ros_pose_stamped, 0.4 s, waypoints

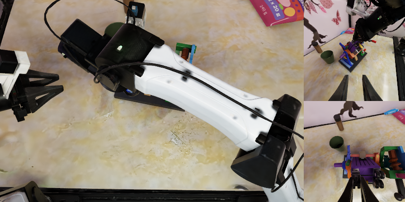R 332 56 219, 68 -11 -72, -19 -98 -3, 16. L 249 230 235, 44 -85 -29, -89 -46 1, 28. Camera -2 12 712, 41 1 -91, 1 -100 -1
right_pose: {position: {x: 0.3316, y: 0.0561, z: 0.2194}, orientation: {x: 0.924, y: -0.093, z: 0.370, w: 0.020}}
right_gripper: {position: 0.0160}
left_pose: {position: {x: 0.2495, y: 0.2299, z: 0.2347}, orientation: {x: 0.688, y: -0.416, z: 0.506, w: 0.311}}
left_gripper: {position: 0.0277}

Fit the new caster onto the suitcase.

right_pose: {position: {x: 0.3336, y: 0.0566, z: 0.2152}, orientation: {x: 0.925, y: -0.092, z: 0.369, w: 0.018}}
right_gripper: {position: 0.0000}
left_pose: {position: {x: 0.2496, y: 0.2300, z: 0.2350}, orientation: {x: 0.688, y: -0.416, z: 0.506, w: 0.311}}
left_gripper: {position: 0.0274}
